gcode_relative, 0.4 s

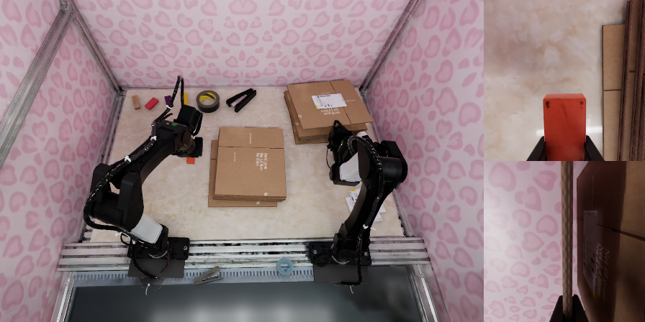R 480 -336 97, 99 -6 -9, -9 1 -100, 6. L 325 219 110, 32 1 -95, 0 -100 -1, 29. Camera -158 34 941, 48 0 -88, 3 -100 1

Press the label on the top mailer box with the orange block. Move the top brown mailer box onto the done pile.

T1 G91 G1 X0.7 Y2.3 Z-33.3 A0.1 B3.7 C0.8 S17.7
T2 G91 G1 X0.0 Y0.0 Z0.0 A0.0 B0.0 C0.0 S12.4
